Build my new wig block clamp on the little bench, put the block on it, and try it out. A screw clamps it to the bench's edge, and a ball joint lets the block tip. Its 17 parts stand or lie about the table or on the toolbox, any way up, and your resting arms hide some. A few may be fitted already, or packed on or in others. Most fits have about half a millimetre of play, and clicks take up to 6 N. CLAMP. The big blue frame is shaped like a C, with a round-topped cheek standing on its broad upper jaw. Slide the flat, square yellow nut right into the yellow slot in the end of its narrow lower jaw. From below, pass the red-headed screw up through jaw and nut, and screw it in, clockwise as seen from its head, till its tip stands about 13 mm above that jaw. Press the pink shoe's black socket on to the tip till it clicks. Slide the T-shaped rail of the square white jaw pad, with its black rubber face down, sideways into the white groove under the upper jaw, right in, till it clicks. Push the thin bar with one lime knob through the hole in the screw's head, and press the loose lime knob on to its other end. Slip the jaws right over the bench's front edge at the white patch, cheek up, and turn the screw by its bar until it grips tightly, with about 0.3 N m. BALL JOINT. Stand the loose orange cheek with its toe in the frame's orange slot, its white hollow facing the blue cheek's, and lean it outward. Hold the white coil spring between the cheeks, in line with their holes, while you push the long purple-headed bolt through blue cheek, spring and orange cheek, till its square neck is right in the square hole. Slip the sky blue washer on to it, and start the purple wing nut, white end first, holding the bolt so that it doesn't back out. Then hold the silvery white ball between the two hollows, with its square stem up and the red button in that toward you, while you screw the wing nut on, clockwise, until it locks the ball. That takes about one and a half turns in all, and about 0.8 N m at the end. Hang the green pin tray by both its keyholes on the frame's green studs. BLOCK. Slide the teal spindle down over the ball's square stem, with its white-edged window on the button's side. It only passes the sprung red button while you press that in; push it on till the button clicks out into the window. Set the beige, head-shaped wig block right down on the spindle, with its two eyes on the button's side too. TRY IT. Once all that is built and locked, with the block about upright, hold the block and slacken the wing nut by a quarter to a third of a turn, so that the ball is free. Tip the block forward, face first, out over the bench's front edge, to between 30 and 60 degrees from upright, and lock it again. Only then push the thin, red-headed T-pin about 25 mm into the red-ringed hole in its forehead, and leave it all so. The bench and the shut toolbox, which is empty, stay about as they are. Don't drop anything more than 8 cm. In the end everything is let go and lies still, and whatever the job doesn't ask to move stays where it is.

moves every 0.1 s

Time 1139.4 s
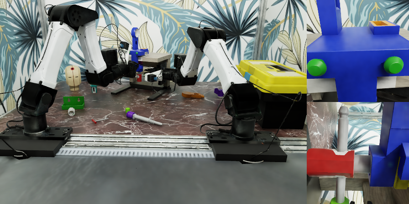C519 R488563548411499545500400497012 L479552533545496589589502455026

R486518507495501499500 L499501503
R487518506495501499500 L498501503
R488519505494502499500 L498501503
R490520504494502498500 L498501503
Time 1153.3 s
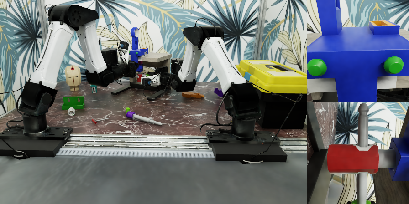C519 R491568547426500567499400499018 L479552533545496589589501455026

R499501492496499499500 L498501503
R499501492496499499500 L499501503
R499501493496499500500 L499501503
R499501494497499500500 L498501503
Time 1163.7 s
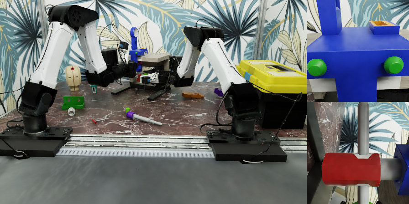C519 R487568550419505559496400503029 L479552534543496590590501457026

hold
L501501501
R500499497501502501500 L501501501
R500498495501503501500 L501501501
R501499495501503501500 L501501501
R502503493499504500500 L501501501
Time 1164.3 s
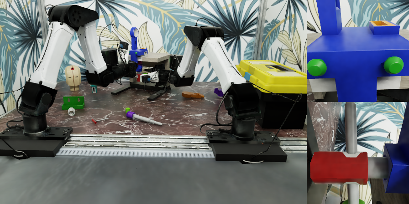C519 R488566550420503560497400500029 L479552534543496590590501457026

R500507491498504500500
R499509490497503500500
R497508491498502500500 L501501501
R497508494 L501501501
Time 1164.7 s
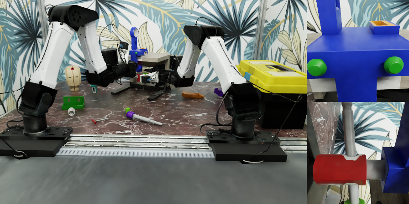C519 R488566548421503561497400500029 L479552534543496590590501457026

R498508495497502500500 L501501501
R499508496497502500500
R499508495497501500500 L501501501
R498508495497501500500 L501501501
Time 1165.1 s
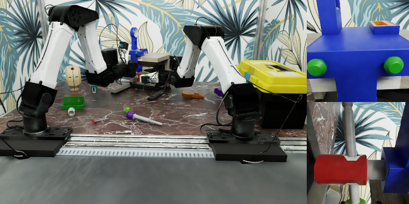C519 R488566548421503562497400500029 L479552534543496590590501457026

R498507496 L501501501
R499505498 L501501501
R500502499 L501501501
R501502500 L501501501
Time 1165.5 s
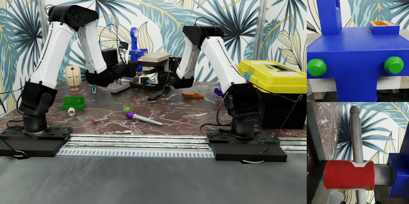C519 R487567547422504562496400502029 L479552534543496590590501457026

L501501501
hold
L501501501
R500501500500500500495
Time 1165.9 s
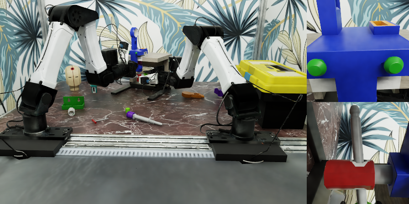C519 R487567547422504562497400502027 L479552534543496590590501457026

R500501500500500500495
R500501500500500500494 L501501501
R500501500500500500494 L501501501
R500501500500500500494 L501501501
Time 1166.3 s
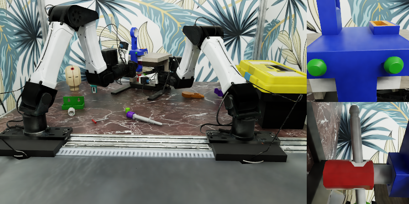C519 R487567547422504562497400502020 L479552534543496590590501457026

R500501500500500500494 L501501501
R500501500500500500494
R500501500500500500495 L501501501
R500501500500500500495
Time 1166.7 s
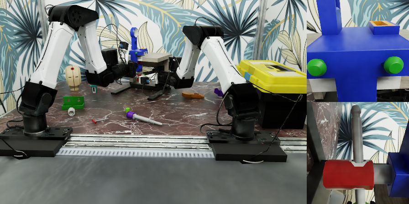C519 R487567547422504562497400502017 L479552534543496590590501457026

R500501500500500500507
hold
hold
L501501501
L501501501
L501501501
hold
L501501501
L501501501
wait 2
L501501501
hold
R500499500 L501501501
R500497500499500500500
R500495500
R500492500 L501501501
R500493500 L501501501
R500493500 L501501501
R500493500 L501501501
R500493500
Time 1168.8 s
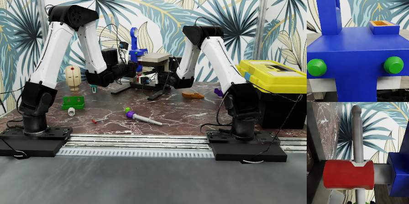C519 R487567547422504562497400502017 L479552534543496590590501457026

R500493500 L501501501
R500493500 L501501501
R500493500 L501501501
R500493500 L501501501
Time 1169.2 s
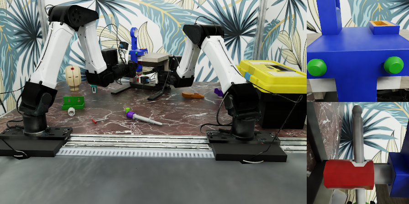C519 R487567547422506562496400505017 L479552534543496590590501457026

R500493501
R500493501
R500493501
R500493501 L501501501
R501493501 L501501501
R501492501
R501491501 L501501501
R500490500
R500489500501499500500 L501501501
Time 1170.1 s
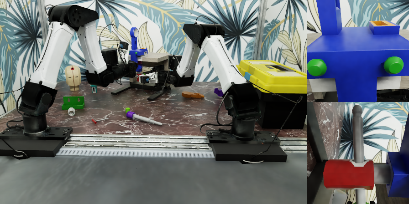C519 R487567547422507562496400506017 L479552534543496590590501457026

R500490501502497500500 L501501501
R499490503502495500500 L501501501
R497489504503494501500 L501501501
R494489505504492501500 L501501501
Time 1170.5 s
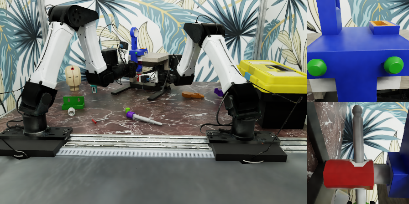C519 R487567547421509561495400508017 L479552534543496590590501457026

R493489506504491501500 L501501501
R492489506505491501500
R492490506506491501500 L501502501
R491492506506491501500 L502504501
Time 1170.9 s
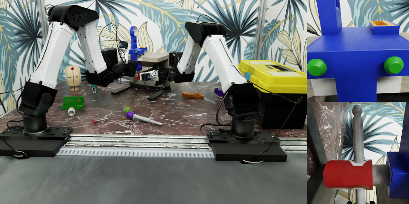C519 R487566548418510556494401510017 L479551534543494590590501457026

R491493507507491502500 L502505501497501500490
R490492508507491502500 L502505501497501500490
R491492509508493502500 L502506501497502500490
R492491509508494502500 L502506500496502499490
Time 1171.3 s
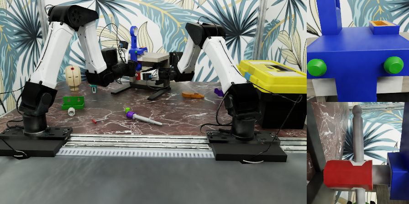C519 R485566548414510551494401510017 L478551534543494590590502457026

R492491510508494502500 L502506500496502499490
R491490510509495502500 L502506500496501499490
R491490509509496502500 L502506500496501499490
R492490508509498502500 L502506500496501499490
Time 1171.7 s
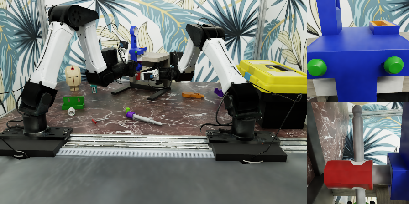C519 R485566549411510546494401510017 L478551534542494590591503458026

R493490508508499502500 L502506500496501498490
R493490508508499502500 L502506500496502498490
R493490508508500502500 L502506500496502498490
R493490508509500502500 L502506500496502498490
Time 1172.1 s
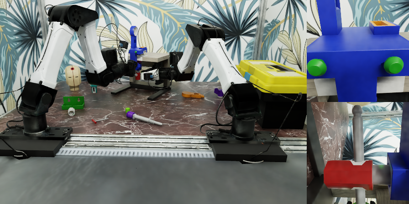C519 R484566549411509544494401509017 L478550534542494590591503458026

R494490507508500502500 L503506499496502498490
R496491506507501501500 L504507499496502498490
R498492505506502501500 L505507498496502498490
R499492503504502501500 L505507498496502498490
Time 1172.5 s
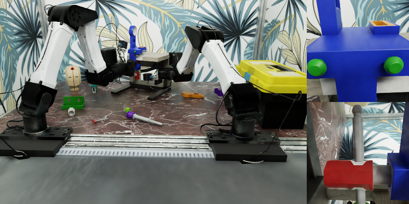C519 R483566550410507544495400505017 L477550535541494591591503459026

R499493503503502501500 L504507498496502499490
R499493503502502501500 L504507498496502499490
R499494503 L504507497497502500490
R499494502 L504507497497502500490
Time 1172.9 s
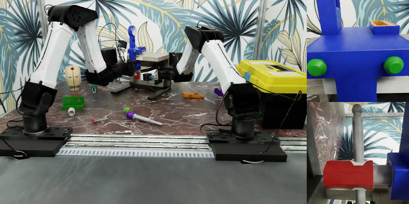C519 R483565550411506544495400504017 L477550535541494591591501459026

R499494502 L504507497497502501490
R499494502 L504507497497502501490
R499494502 L504507497497503502490
R499494502 L504507497498503502490
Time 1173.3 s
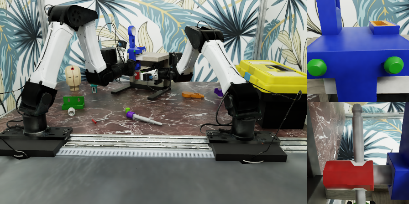C519 R483565550411506544495400504017 L477550536540494591591500459026

R500494502 L505507497498503502490
R500494502 L505507497498503502490
R500494502 L505507497498503502490
R500494502 L505507497498503502490
R500494502502501501509 L505507497498503502490
R500494502 L505507497498503502490
R500494502 L505507497498503502490
R500495501 L505507497498503502490
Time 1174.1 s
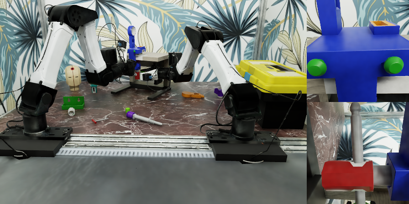C519 R483565551411506545495400503018 L477550536540494591591499459026

R500495501 L505507497498502502490
R500495501 L504506497498502502490
R500496501 L504507497498502502490
R499496499500497500500 L504507497498502502490
R498497498500495500500 L504506497498502502490
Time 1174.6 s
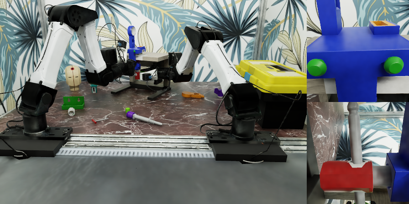C519 R483565551411505545496400503018 L477550536540494591591499459026

R498497499500494500500 L504506497498502502490
R498497499500493500500 L504506497498502502490
R499497499500493500500 L504506497498502502490
R500497499500493499500 L504506497498502502490
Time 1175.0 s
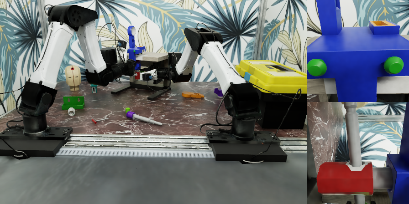C519 R482565551409504542496400502018 L477550536540494591591499459026

R501497499499494499500 L504506497498502502490
R502497498499495499500 L504506497498502502490
R502497498499496499500 L504506497498502502490
R502497498499497499500 L504506497498502502490
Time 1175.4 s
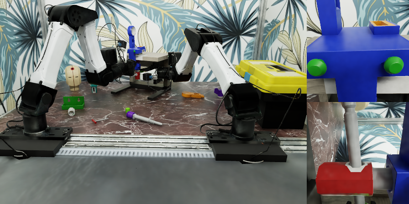C519 R482565552408505540496400502018 L477550536540494591591499459026

R503497498499497500500 L504506497498502502490
R503497498 L504506497498502502490
R502497498 L504506497499502503490
R502498498 L504506497499502503490
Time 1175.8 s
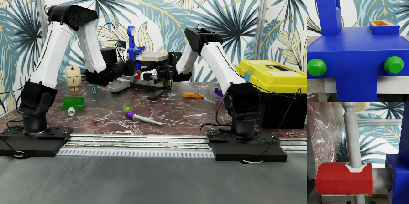C519 R482565551408505539495400502018 L477550536541494591591497459026

R502498499 L504506497499502504490
R502498499 L504506497499502504490
R501498499 L504506497499502504490
R500498499 L504506497499502504490
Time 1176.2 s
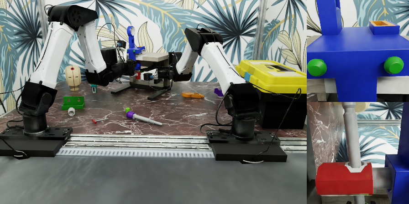C519 R482565551408505538495400502018 L477550536541494591591496459026

R500498499 L504506497500502505490
R500498499 L504506497500502505490
R500498499 L504506497500502505490
R500498499 L504506497500502505490
R500498499 L503506497500502505490
R500498499 L504506497500502505490
R500498499 L504506497500502505490
R498499499 L505506497500502505490
R497501499 L507506496500502505490
R497501500499500499500 L507506496500502505490
R496502500 L508506496500502505490
R496503501 L509507496500502505490
R496504501 L510507496500502505490
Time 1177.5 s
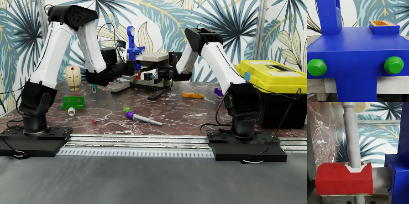C519 R482565551408505538495400503018 L477550536541494591591496459026

R495505502 L511507496500502505490
R495505502 L512507496500503505490
R495506503 L512508496500503504490
R494507503 L512509496500503504490
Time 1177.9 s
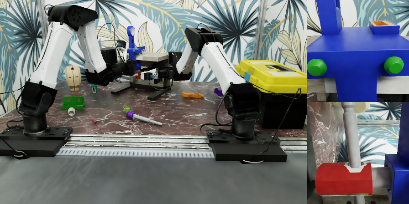C519 R482565551407506537495400504018 L477550536541494591591496459026

R494508503 L511511496500503504490
R493509503 L511513496500503505490
R493509503 L511513495499503505490
R493509502 L511513495499503505490
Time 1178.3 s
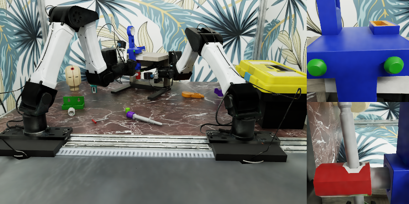C519 R482565552407506537495400504018 L477550536541492591591496459026

R493510502 L511513495499503505490
R493510502 L511513495499503505490
R493510502 L511513495499503505490
R494509501 L511512495498503505490
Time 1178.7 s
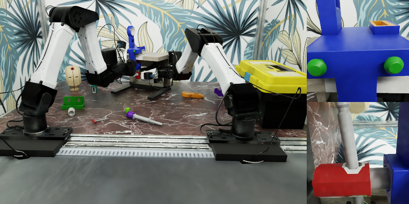C519 R482564552407505537495400503019 L477550536540492591591497459026

R495509500 L511512495498503505490
R496509500 L511512495498503505490
R496509500 L511512495498503504490
R496509500498502498500 L511512495498503504490
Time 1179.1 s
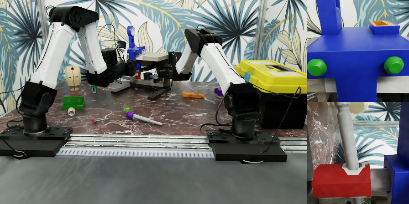C519 R481564552407504537496400502019 L477550536540492591591497459026

R497509500498502498500 L511512495498503504490
R497510500498501498500 L511513495498503504490
R498509499498501498500 L511512495498503504490
R499509499 L511512495498503504490
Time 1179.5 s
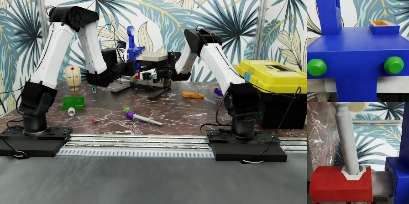C519 R480564553408504538496400501019 L477550536540492591591497459026

R499509498 L511512495498503504490
R500509498497499499500 L511512495497503504490
R501509498497499499500 L512512495498503504490
R501508498497499499500 L511512495498503504490
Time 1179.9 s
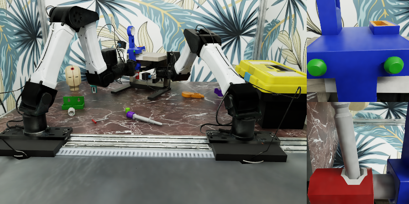C519 R480564553408505539495400501018 L477550536540492591591497459026

R501508497497499499500 L511512495498503504490
R501508498497499499500 L511512495498503504490
R501508498497499499500 L511512495498503504490
R501508498497499499500 L511512495498503504490
R501508498497499499500 L511512495498503504490
R501507498497499499500 L511512495498503504490
R501507498 L511512495498503504490
R501507498 L511512495498503505490
R501507499 L511512495498503505490
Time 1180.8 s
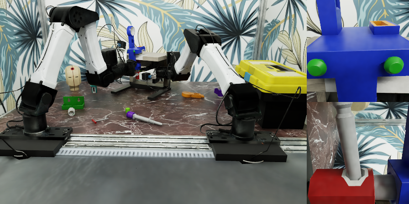C519 R480565553408505539495400501018 L477550536540492591591496459026

R501506499 L511512495498503505490
R501506499 L511512495498503505490
R501506499 L511512495498503506490
R501505499 L511512495499503506490
